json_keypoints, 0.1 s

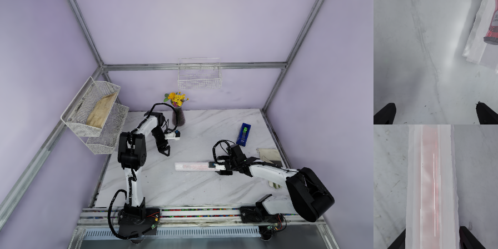R 244 -112 43, 32 51 -79, 93 -2 37, 56. L 345 187 76, -24 -27 -93, -91 -27 31, 93. Camera -146 61 888, 65 0 -76, -2 -100 -1
{"right": {"points": [205.4, -174.1, 138.4, 208.8, -111.7, 29.2, 279.2, -113.0, 56.9]}, "left": {"points": [373.1, 218.7, 188.1, 293.2, 171.6, 93.4, 396.0, 201.7, 58.7]}}

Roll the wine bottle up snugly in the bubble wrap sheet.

{"right": {"points": [205.8, -176.3, 138.4, 201.8, -113.7, 31.1, 264.2, -112.6, 49.0]}, "left": {"points": [383.5, 247.5, 217.9, 320.6, 196.6, 112.8, 426.8, 230.0, 93.7]}}
